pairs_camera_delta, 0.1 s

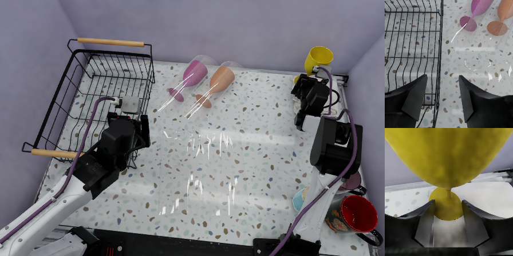R 459 -187 1000, 27 -78 57, 96 24 -12, 50. L -171 -3 751, 6 -59 81, 100 8 -2, 56. Camera 867, 0 -44 -90

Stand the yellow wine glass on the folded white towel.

R: position x=-6 y=+7 z=-32 rotation rx=+2.2 ry=+0.3 rz=-0.1 grip=+1 | L: position x=+26 y=+4 z=-13 rotation rx=+1.4 ry=-1.0 rz=-2.7 grip=+1
